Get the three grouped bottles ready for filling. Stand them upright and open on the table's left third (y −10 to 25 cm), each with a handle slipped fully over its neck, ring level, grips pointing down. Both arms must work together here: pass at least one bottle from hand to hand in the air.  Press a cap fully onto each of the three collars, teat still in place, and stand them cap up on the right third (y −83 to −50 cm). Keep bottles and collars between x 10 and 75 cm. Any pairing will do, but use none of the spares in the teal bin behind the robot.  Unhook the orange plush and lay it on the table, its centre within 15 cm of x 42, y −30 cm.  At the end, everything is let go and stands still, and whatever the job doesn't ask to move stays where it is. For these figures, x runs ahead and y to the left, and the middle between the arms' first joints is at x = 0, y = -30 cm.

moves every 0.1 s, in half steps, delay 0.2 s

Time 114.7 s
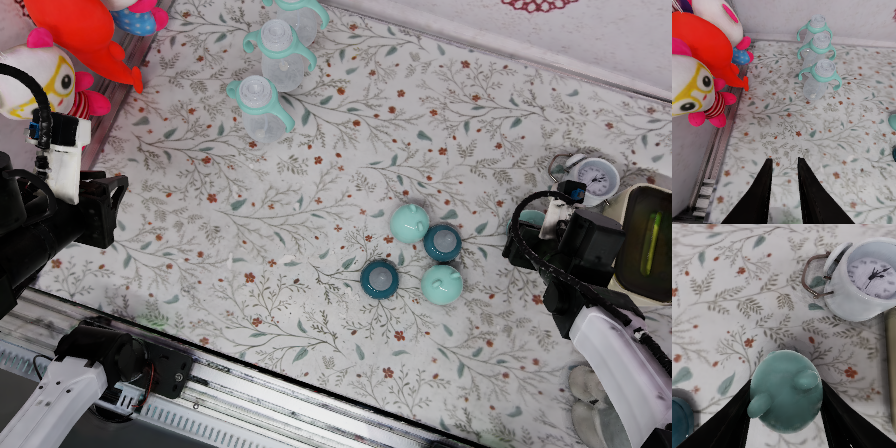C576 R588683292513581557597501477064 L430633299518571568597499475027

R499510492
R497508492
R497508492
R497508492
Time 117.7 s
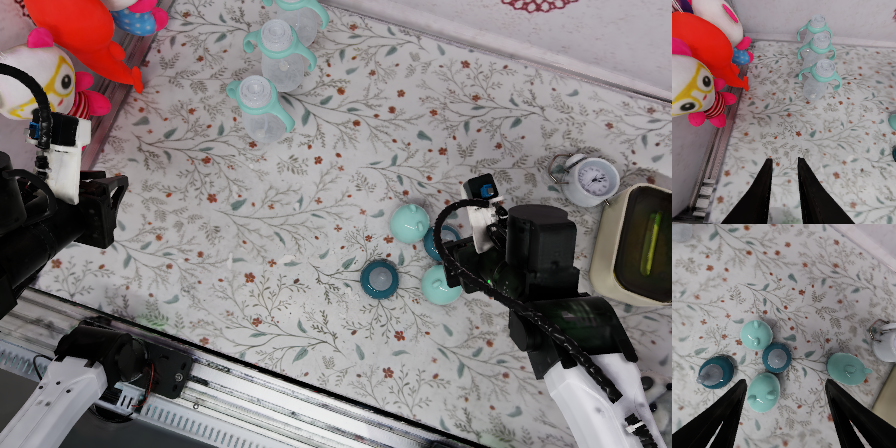C576 R550658285491585552594490533082 L430633299518571568597499475027

R460528520475474496500
R472520510480480497500
R482514496485486499500
R486510490489490500500
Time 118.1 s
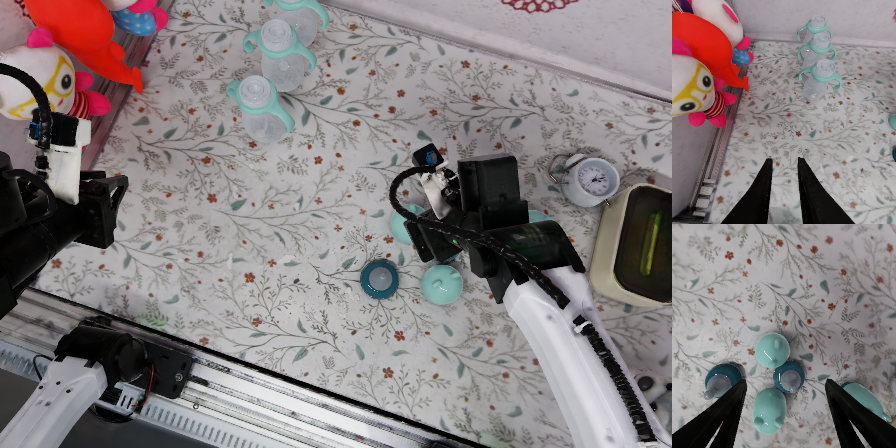C576 R541662294487591539587492549082 L430633299518571568597499475027

R489510487492492501500
R490508489492492501500
R490508489492494501500
R490508489492494501500
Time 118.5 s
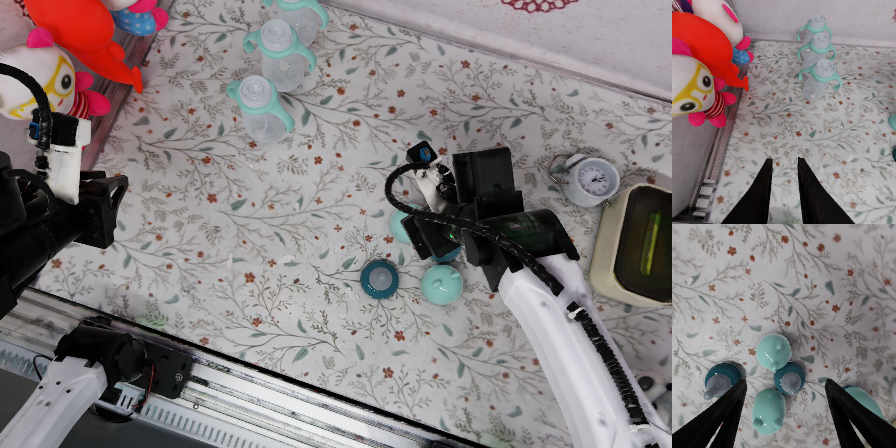C576 R540663294487592536586492551082 L430633299518571568597499475027

R491508493494496502500
R492506496
R497502499
hold
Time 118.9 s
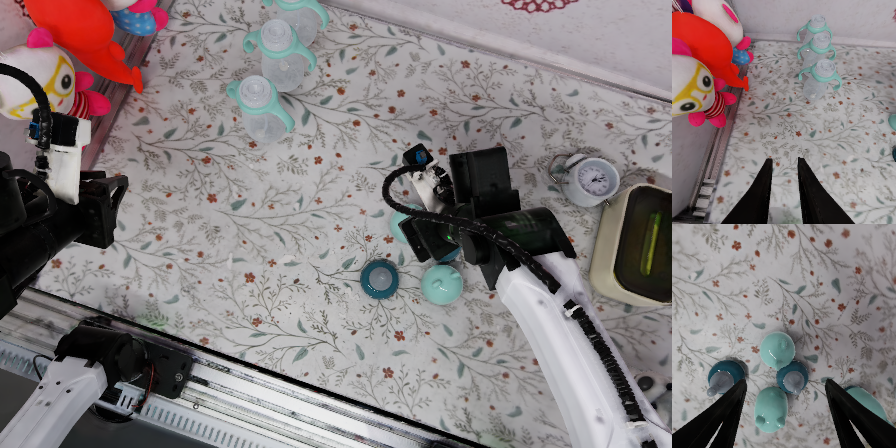C576 R539663293486593534585494553082 L430633299518571568597499475027

hold
hold
hold
hold
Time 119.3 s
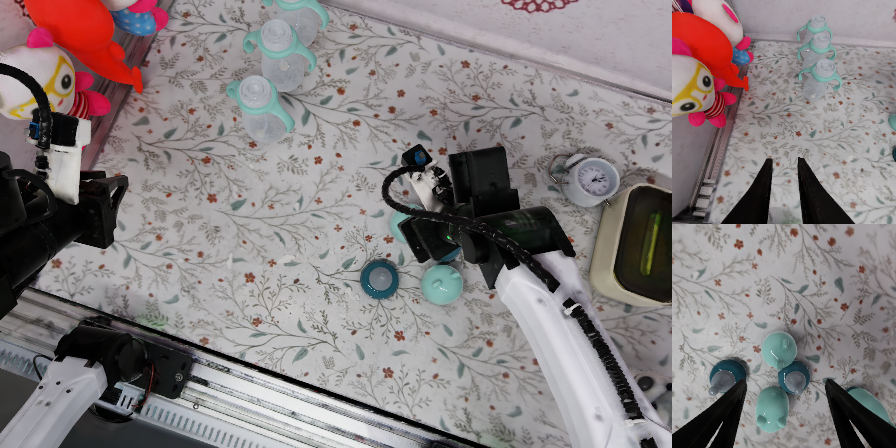C576 R539664293485593533584494554082 L430633299518571568597499475027

R497520503496500499500
R493540505490498497500
R488574508483498495500
R484596508477498495500
R485596512479498495500
R490584514483500495500
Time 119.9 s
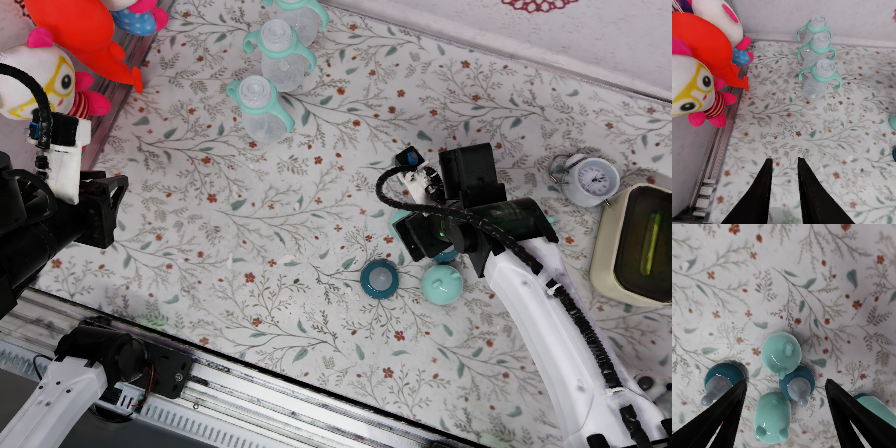C576 R537671294486595526584497555082 L430633299518571568597499475027

R495556515490500497500
R496536514496502499500
R498516511
R499506509
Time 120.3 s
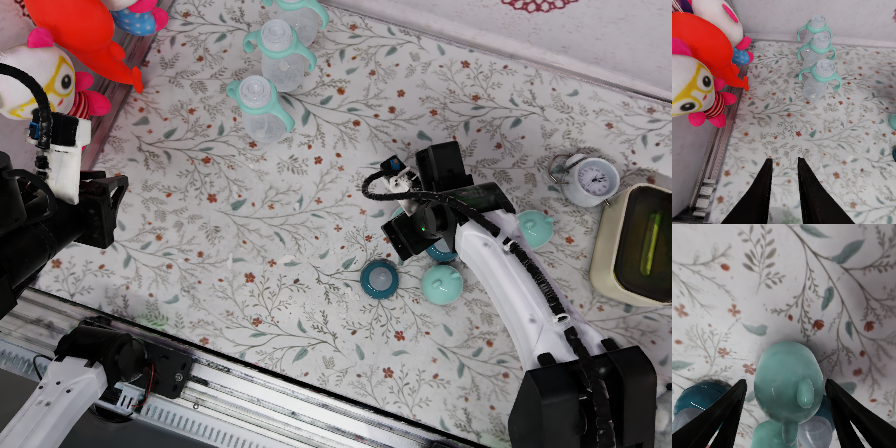C576 R536685294488598515583501556082 L430633299518571568597499475027

R500502506
R499502504
R499502504
R499504503
R501504502500502500460
R501502502500502500460
